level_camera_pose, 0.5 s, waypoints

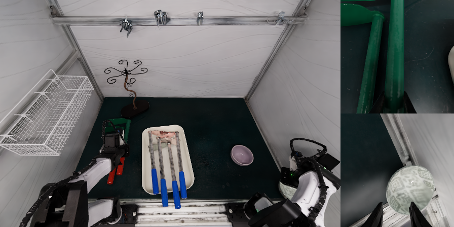R 542 676 172, 33 93 16, 88 -24 -42, 38. L -263 734 364, -5 77 64, 100 2 5, 23. Camera 794, 0 77 64, 100 0 0
R635669293533593516588476458038 L434683341495577564600502505023

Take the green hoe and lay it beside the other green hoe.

R634672292530594516589478459038 L436682343500573568600499501008
